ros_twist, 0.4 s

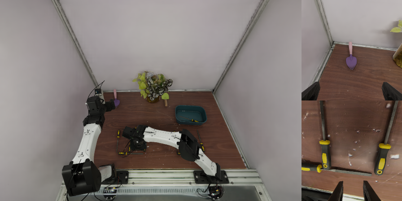R 162 152 57, 0 15 -99, 4 -99 -15, 32. L 400 365 275, 89 13 -44, 14 -99 1, 93. Camera -126 50 897, 65 1 -76, 0 -100 -2

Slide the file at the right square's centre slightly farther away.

right_twist: {linear: {x: 0.008, y: -0.139, z: 0.004}, angular: {x: 0.01, y: -0.08, z: 0.09}}
right_gripper: {position: 0.032}
left_twist: {linear: {x: 0.000, y: 0.000, z: 0.000}, angular: {x: 0.00, y: 0.00, z: 0.00}}
left_gripper: {position: 0.093}
